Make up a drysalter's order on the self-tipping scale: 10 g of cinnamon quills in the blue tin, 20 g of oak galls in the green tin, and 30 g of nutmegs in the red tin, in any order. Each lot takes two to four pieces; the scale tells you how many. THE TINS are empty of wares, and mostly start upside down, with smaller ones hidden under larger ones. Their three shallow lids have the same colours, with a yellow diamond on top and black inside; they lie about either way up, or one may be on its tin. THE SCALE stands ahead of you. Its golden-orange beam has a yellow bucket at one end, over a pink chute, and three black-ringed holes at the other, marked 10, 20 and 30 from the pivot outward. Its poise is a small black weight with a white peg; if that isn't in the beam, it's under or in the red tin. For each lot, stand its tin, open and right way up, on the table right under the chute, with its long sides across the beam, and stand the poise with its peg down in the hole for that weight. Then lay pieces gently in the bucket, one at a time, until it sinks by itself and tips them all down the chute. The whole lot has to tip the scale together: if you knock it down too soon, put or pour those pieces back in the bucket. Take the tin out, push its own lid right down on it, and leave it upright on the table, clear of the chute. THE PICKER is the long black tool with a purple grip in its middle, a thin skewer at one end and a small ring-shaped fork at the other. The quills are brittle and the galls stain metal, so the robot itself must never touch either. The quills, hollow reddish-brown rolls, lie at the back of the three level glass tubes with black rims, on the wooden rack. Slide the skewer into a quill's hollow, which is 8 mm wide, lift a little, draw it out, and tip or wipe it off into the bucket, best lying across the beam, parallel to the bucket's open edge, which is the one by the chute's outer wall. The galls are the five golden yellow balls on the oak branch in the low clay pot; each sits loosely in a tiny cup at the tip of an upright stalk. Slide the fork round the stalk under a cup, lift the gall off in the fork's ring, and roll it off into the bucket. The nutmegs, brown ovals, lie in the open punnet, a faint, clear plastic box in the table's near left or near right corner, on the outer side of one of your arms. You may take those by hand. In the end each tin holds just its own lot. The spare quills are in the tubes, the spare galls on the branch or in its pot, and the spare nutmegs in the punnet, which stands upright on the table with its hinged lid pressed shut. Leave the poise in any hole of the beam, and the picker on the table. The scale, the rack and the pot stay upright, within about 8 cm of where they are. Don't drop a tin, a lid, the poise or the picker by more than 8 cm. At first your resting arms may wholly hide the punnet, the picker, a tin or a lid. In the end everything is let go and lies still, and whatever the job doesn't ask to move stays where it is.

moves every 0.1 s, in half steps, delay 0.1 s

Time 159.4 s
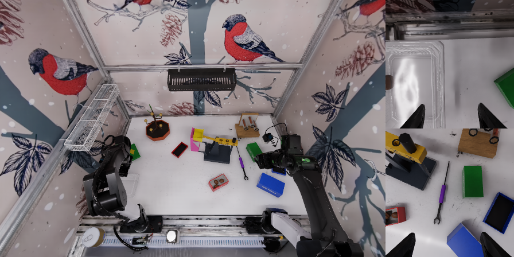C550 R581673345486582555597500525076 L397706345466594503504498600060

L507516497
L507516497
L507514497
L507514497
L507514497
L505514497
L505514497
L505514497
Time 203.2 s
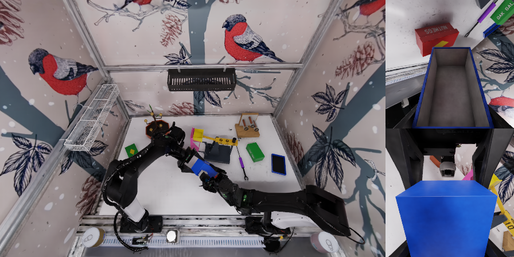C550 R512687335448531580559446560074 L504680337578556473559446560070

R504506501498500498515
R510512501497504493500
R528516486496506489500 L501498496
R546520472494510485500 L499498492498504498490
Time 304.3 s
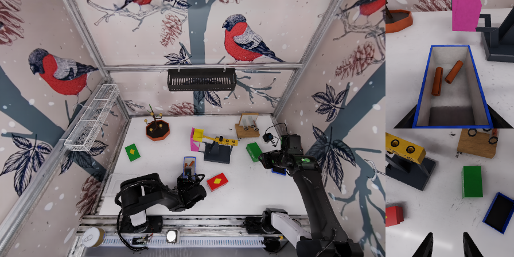C550 R581673346486582555597500525033 L487715341499543590600505498070

L400438524511454496490
L392434545516448490490
L407440553520450485490
L426448550523458481490
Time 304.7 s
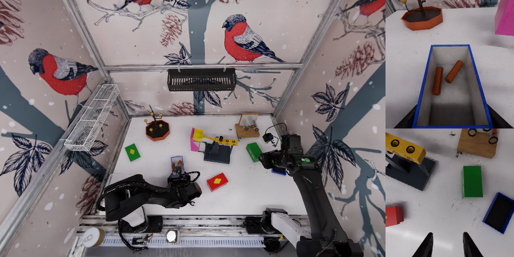C550 R581673346486582555597500525033 L470711344478545587597506521070

L462476539525472481490
L485494532525480481490
L504504527524488485490
L511506524522492489490
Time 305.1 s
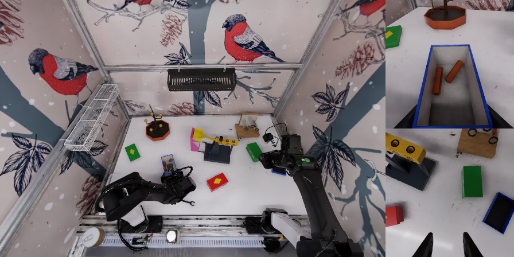C550 R581673346486582555597500525033 L463715346470544585595505531070

L509498522519494493490
L506500515513496496490
L506498513508498497490
L506498511
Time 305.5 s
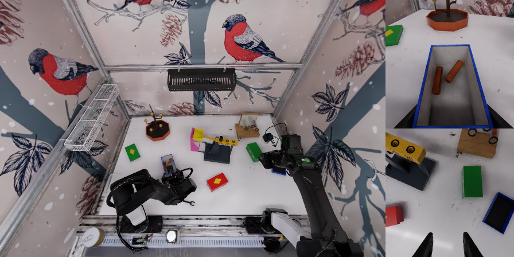C550 R581673346486582555597500525033 L463716347469539587594501534070

L507498509
L507498509
L507498509
L507498509
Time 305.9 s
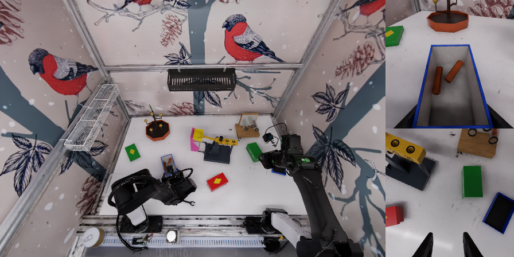C550 R581673346486582555597500525033 L463716347468538587594501534070

L507498509
L505498507
L505500505
L506500503
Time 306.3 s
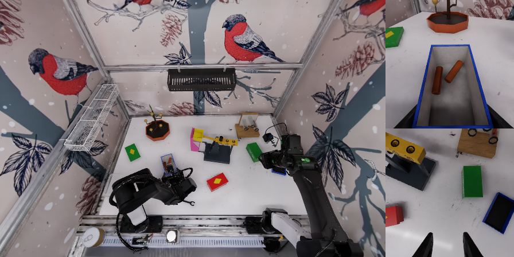C550 R581673346486582555597500525033 L463716348468537587594501534070

L506500503
L506500503
R501498504502500498500 L506500503498500498519
R503498508504500499500 L504500501498500498519
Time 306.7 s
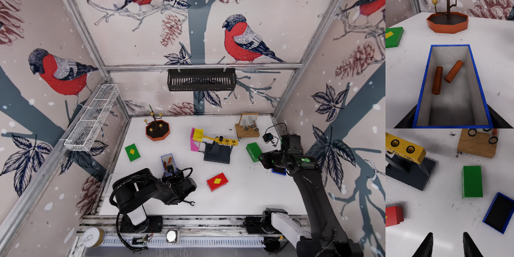C550 R581673346486582555597500525033 L463716348468538587594501534074

R520508513510506497500 L500500500498500502513
R536516519514512498500 L498494500500498502500
R570536520521524497540 L494476497499498506500
R591546525527530494540 L493458495497498508500
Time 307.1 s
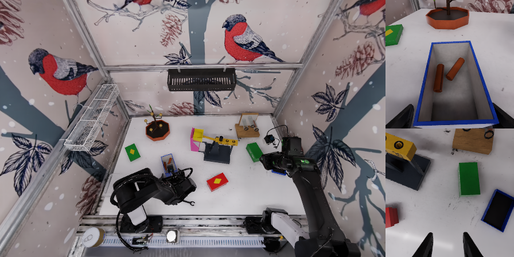C550 R587678346490582557598500517052 L462718347467540585594506533087

R614564521529538492538 L500432500502498500500
R624570522530540490518 L505416505507498495500
R625570518528542490509 L509430507509498491500
R621566516526540490500 L509450507510498489500
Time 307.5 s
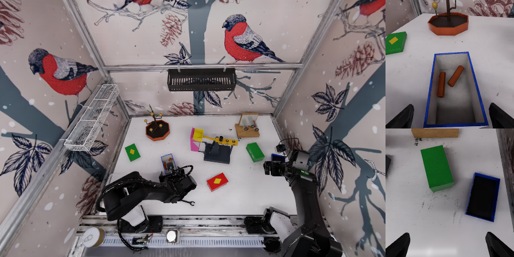C550 R605696343507579561600499491089 L463708347468540586594505533087

R600558511522532491500 L505472505509498493500
R584550506517528494500 L505478505507498493500
R555530508513518496500 L505478505507498493500
R537518507508512497500 L505478505507498493500
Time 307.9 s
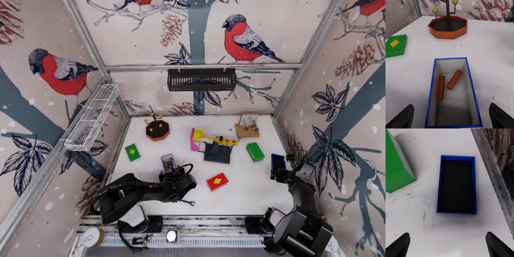C550 R618710340517579559596500473089 L463707347468540586594505533087

R519502509507504497500 L507478505509498491500
R509498505506502499500 L507476507509498491500
R505496507 L507478505509498493500
R503496507 L505484505507498495500
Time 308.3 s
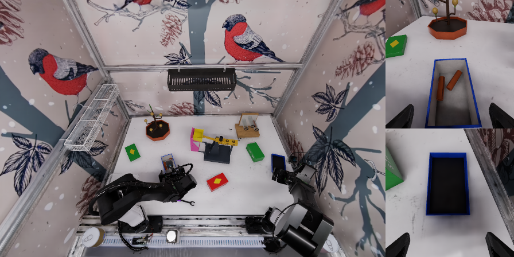C550 R620711340518578560596500471089 L463706348469540586594503533087

R503494507 L502490502507498497500
R503494507 L498494502
R503494507 L498496500
R503494507 L498498500
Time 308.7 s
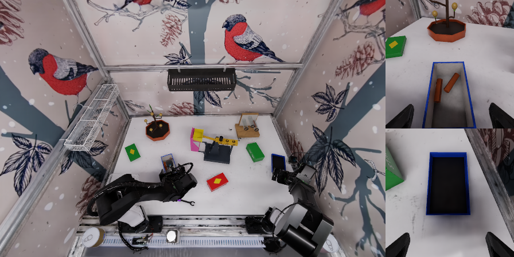C550 R620711340518578560596500471089 L464705348468539587594501534087

R503496507
R503496505
hold
L498502500
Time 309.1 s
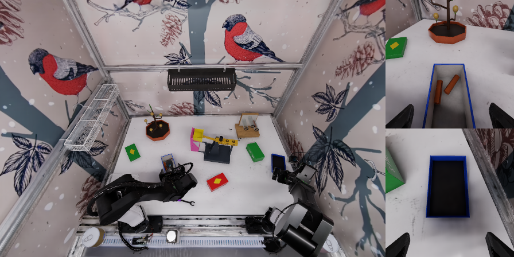C550 R620711341519577561596500471089 L464704348468538587594500535087

L496504499
L498504498
L498504498
L498504498
L496504497
L496504497
hold
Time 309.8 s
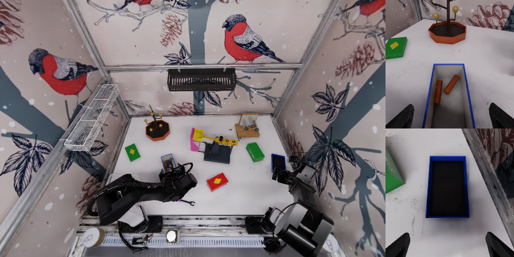C550 R620711341519577561596500471089 L463704348468538587594500535087

hold
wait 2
R505494509503500496500
R512490518507502493500
R521500537512502490500
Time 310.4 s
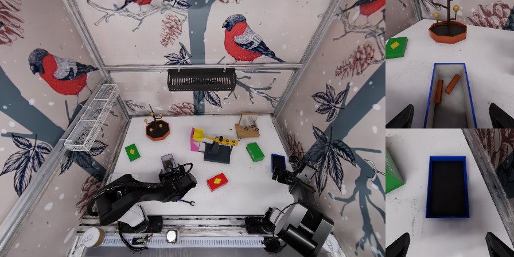C550 R621711341519576562596500470089 L463705348468538587594500535087

R529512553514504488500
R522538558507502491500
R516550555505500495500
R512544540501500496500
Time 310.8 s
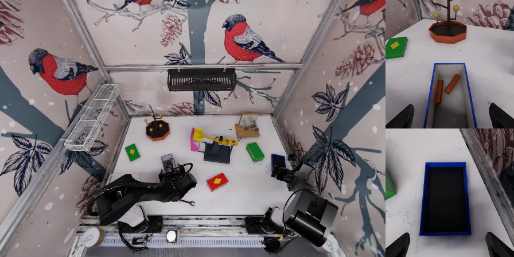C550 R623718348519576562596501470089 L463705348468538587594500535087

R508536527500500498500
R504516517501500496500
R501508510499500496500
R499500508
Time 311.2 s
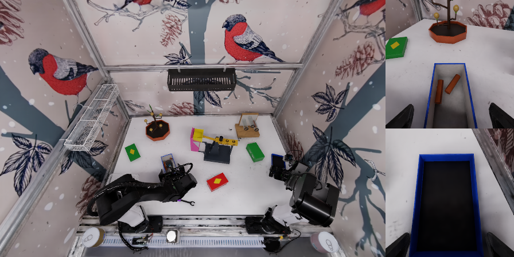C550 R623723350518577562596501471089 L463705348468538587594500535087

R499502504
hold
hold
hold
hold
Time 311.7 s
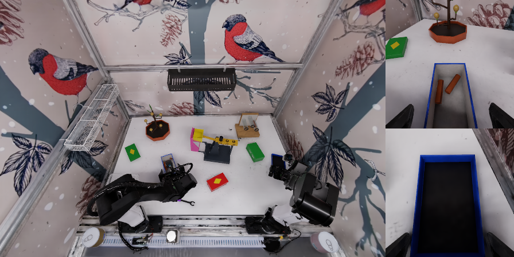C550 R623723350518577561596501470089 L463705348468538587594500535087

hold
hold
hold
hold
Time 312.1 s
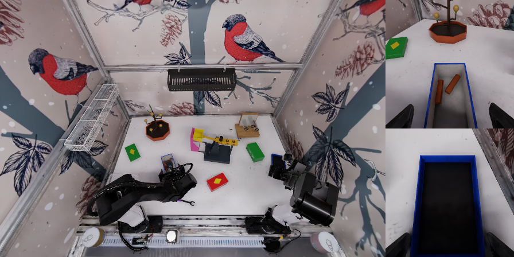C550 R623723351519577561596500470089 L463705348468538587594500535087

hold
R500500500500500500479
R500500500500500500479
R500500500500500500488
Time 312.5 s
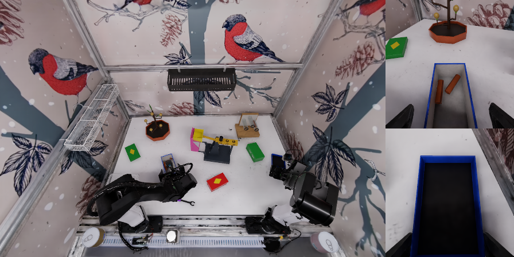C550 R623723351519577561596500470076 L463705348468538587594500535087

R500500500500500500493
R500500500500500500493
R500500500500500500493
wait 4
R495504493495500503490 L502502500498502500500
R490508486491500507490 L504502499496502497500
R479490481490500513490 L513500494493506491500
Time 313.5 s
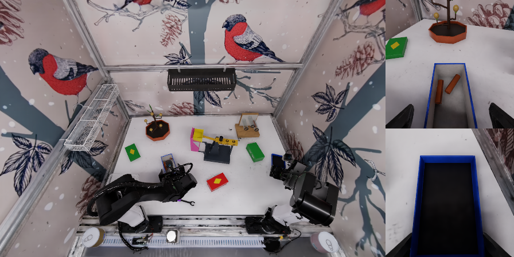C550 R623723351519577561596500470076 L463705348468538587594500534087

R470474473487500520490 L524496491490508482500
R443450473493500535490 L542484490489512466500
R424430481503500549490 L560474491489514454500
R391412484512500568490 L584460492487518437500
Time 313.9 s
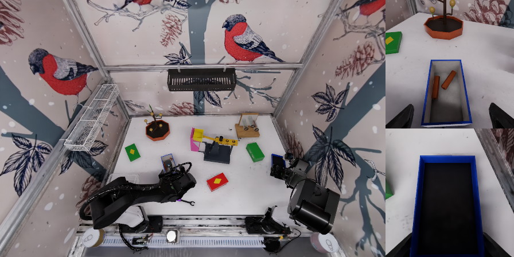C550 R619716349512580559595508469076 L467703347477545586595491530087

R363404482516500585490 L600452492486518427500
R345394481517498593490 L609448490487520421500
R337388482518496598490 L613448488488520419500
R339382482518494598490 L615444487486522419500
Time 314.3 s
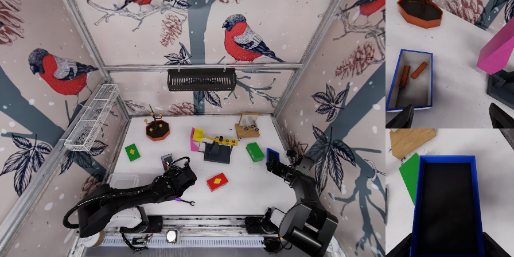C550 R601700348485572568585544472076 L480695345502553585589460523087

R343376483516492595490 L619436489486522417500
R351374484515490593490 L623426490488522413500
R359370485513486591490 L625418488489522411500
R371378485510484584490 L623412486487522411500
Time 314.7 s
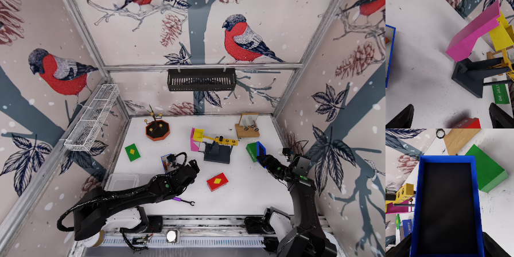C550 R579683347456553573561577480076 L494688343529553579571432519087

R380382489509482578490 L623402486487522409500
R392390492508482572490 L621394485489522407500
R398398493506480568490 L619392485489524407500
R404418494500480567490 L611398486488524413500
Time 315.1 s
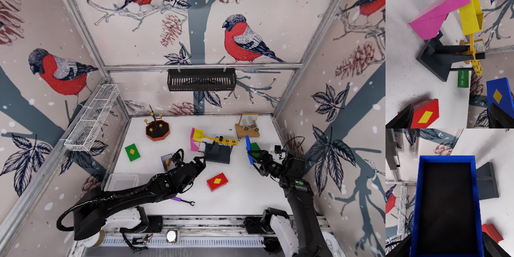C550 R561668345435532569532594487076 L508678341554543573543412520087

R404428494499478564490 L605400487490522420500
R406448490495478560490 L593410487490520430500
R411460489492478555504 L583416488493518438500
R429484490490484541490 L566432491495516451500
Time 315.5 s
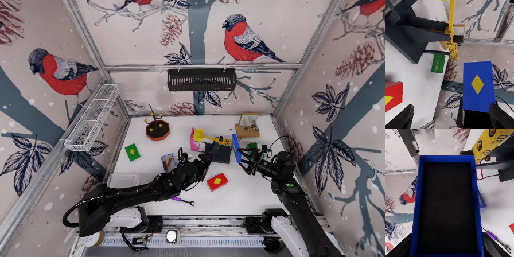C550 R545663343418515556506598482076 L519671340570530565518405524087

R443496490489488531493 L555444494498512459500
R467500491495494518493 L541456496500510470500
R481504493501496508493 L533462497501506478500
R494494497508498503490 L525464498502506484500
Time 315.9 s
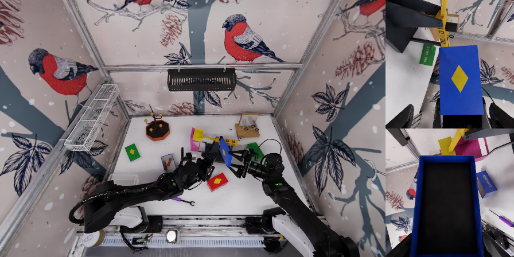C550 R537667341413512549497596471076 L523669340574524563509404526087

R498494498508500501490 L523468497502504486500
R500492498508500501490 L522468499502504486500
R501492496508500501490 L520468499502504486500
R501492496508500501490 L520468499502504486500
R501492496510500501490 L520468501504504486500
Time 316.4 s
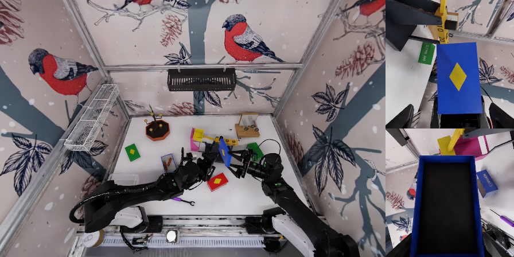C550 R536667341413512549497596471076 L524669339574523563508404526087

R501492496508500501490 L518472501504504488500
R500492498506500501490 L512480500503504492500
R500494498 L507490497
L502496498
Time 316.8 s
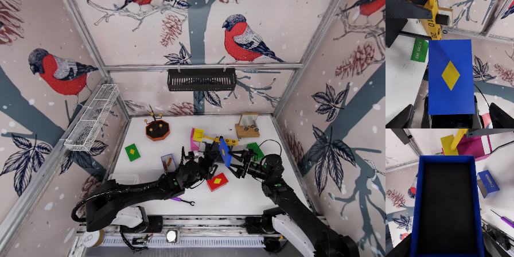C550 R536666341413510549496596473076 L526665340576518562504403524087

hold
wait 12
L502500502
L503500505500500500500
L518502517
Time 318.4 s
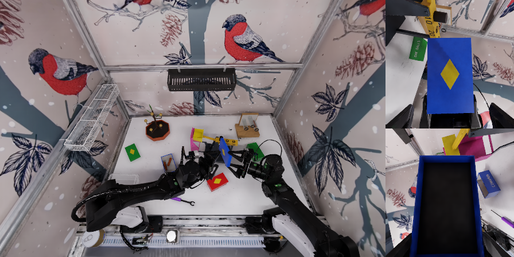C550 R537666341413510549496596474076 L527665339577518561503403524087

L532504529
L539504534
L535502537
L523494526
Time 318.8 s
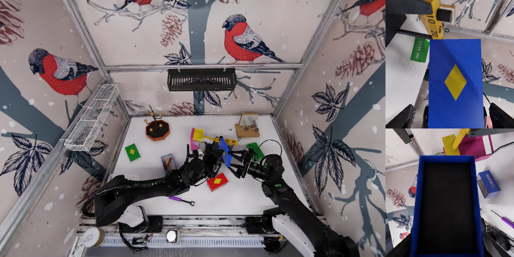C550 R537666341413510549496597474076 L532668344577521561506404526087

L515490518503500496500
L507486509
L505486507
L501490504
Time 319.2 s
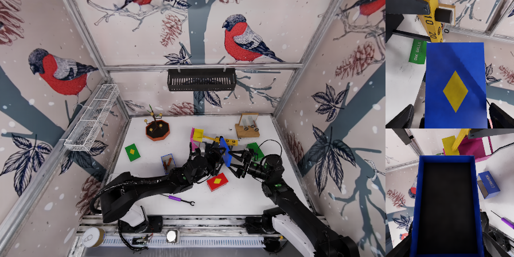C550 R537666341414510549496596474076 L534668345577520561505403526087

L501494504
L501494504
L501494504
L501494504
L499492504
L500494502
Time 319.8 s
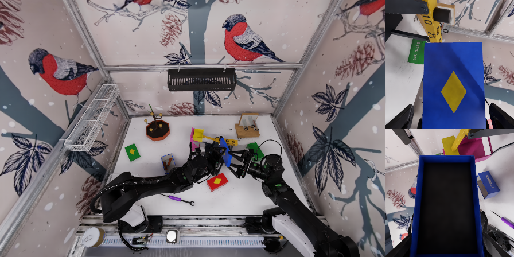C550 R537666341414510549496596474076 L534668346577520561505403525087

hold
hold
hold
hold
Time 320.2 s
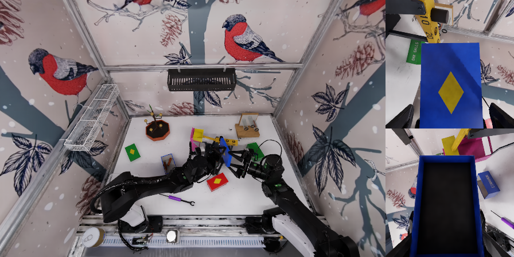C550 R537666341414510549496596474076 L534667346577519561504403525087

L502500500
L504500503
L513502510
L520506515
L518508513
L509506507
hold
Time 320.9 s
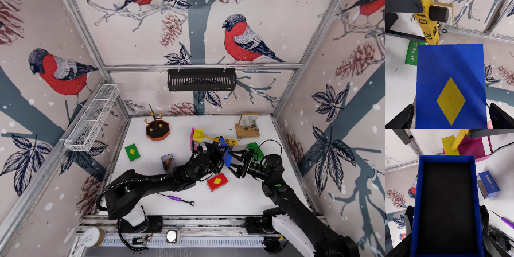C550 R537666341414510549496596474076 L537668348577519561505403525087

hold
hold
hold
L500500502500500498481
L500500502500500500481
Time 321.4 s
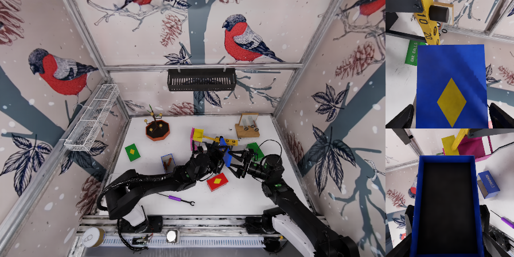C550 R537666341414510549496596474076 L537668348577519561504403525079

L500500502500500500490
L500500500500500500493
L500500500500500500493
L500500500500500500493
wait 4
R500500500500500500515
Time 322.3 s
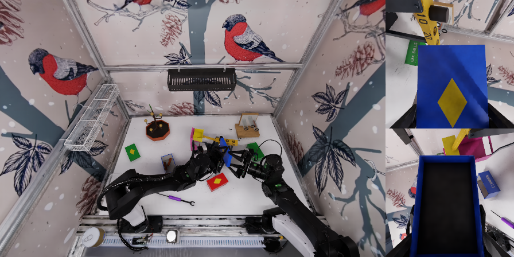C550 R537666341414510549496597474076 L537668348577519561504403525076

R500500500500500500515
R499504496498498500511
R497510492496494499500
R512516475492490497500
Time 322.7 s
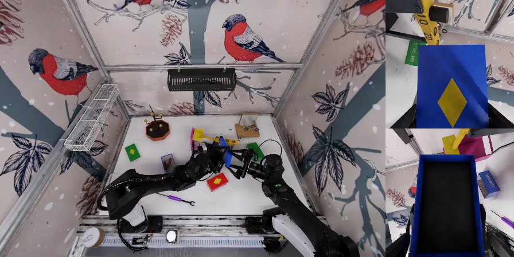C550 R536666341413510548496596474089 L537668348577519561504403525076

R526522459488486496500
R551520453493490493500 L492506489499500504490
R564520449497492490500 L483510479497502506490
R560524462503496478500 L456528471497500522490
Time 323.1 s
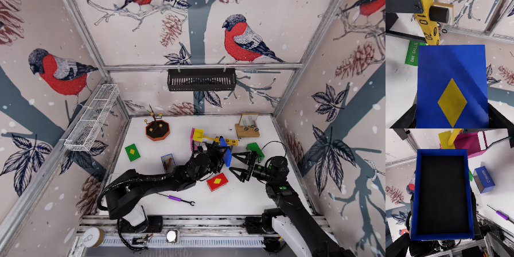C550 R544667336412512547499596474089 L537668348577519561505403525076

R550524477509498467500 L426546467494500538490
R535518493514496458500 L393566468493500560490
R532520503517496450500 L375586472493502576490
R532524505518496444500 L350604478493502592490
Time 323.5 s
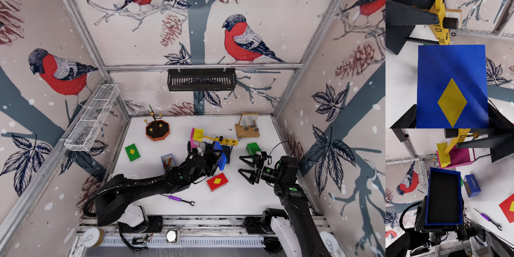C550 R551668334416523548516597481089 L526671344572533561522406525076

R537526507519496436500 L333620478491502602490
R545526509519494428500 L324618476491502604490
R553528510520492422500 L318612475491502606490
R565530512518488416500 L317598479493498604490
